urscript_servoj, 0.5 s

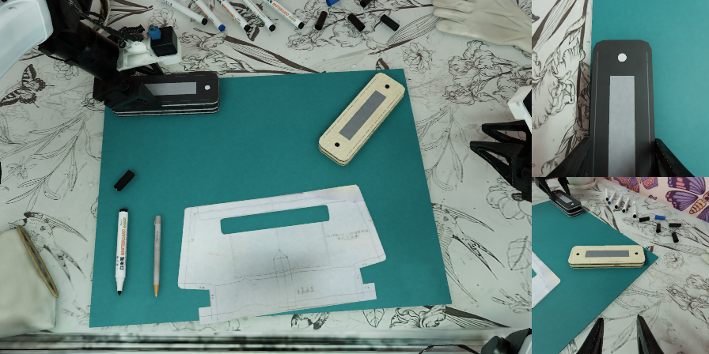R joints -37 91 44 -25 -61 -71, 314 -350 108, 63 62 -47, 70 -71 1, 30. L joints -11 140 116 -58 34 79, 471 122 41, -1 -57 -82, -100 2 -1, 55. Camera 23 -24 712, 39 -3 -92, -7 -100 0
servoj([-0.6407, 1.5894, 0.7616, -0.4443, -1.0640, -1.2469]) # right
rq_move(173) # right
servoj([-0.1969, 2.4439, 2.0209, -1.0210, 0.5938, 1.3750]) # left
rq_move(102) # left

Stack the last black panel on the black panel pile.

rq_move(172) # right
servoj([-0.1969, 2.4439, 2.0151, -1.0168, 0.5938, 1.3750]) # left
rq_move(38) # left
